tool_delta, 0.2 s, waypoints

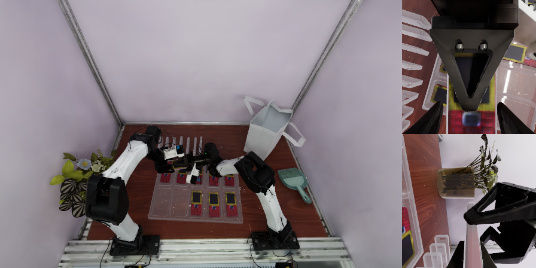R -102 753 438, -98 2 -22, -3 -100 4, 12. L -123 744 434, 48 87 9, 22 -2 -98, 66. Camera 903, 2 76 65, 100 -3 0

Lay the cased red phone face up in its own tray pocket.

R500501500500500500488 L500500500500500500459
